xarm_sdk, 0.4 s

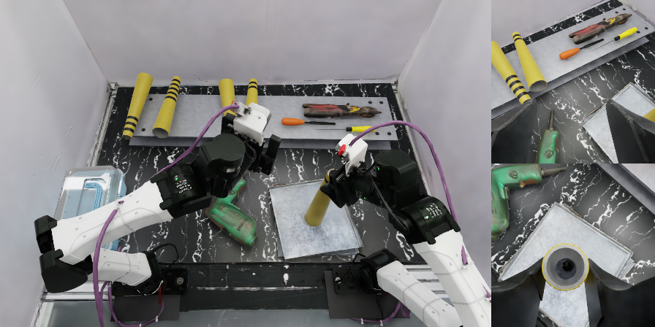R 189 -170 238, 63 59 -51, 69 -73 0, 35. L 242 6 354, 85 -48 -19, -50 -87 -3, 71. Camera -174 33 940, 51 1 -86, 0 -100 -1
right.set_servo_cartesian([189.4, -169.7, 238.0, 179.5, -59.2, 43.7])
right.set_gripper_position(330)
left.set_servo_cartesian([241.7, 5.6, 354.2, -170.1, -78.8, -39.6])
left.set_gripper_position(668)

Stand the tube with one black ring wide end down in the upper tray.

right.set_servo_cartesian([190.8, -168.8, 235.5, 176.8, -60.5, 45.7])
right.set_gripper_position(0)
left.set_gripper_position(676)
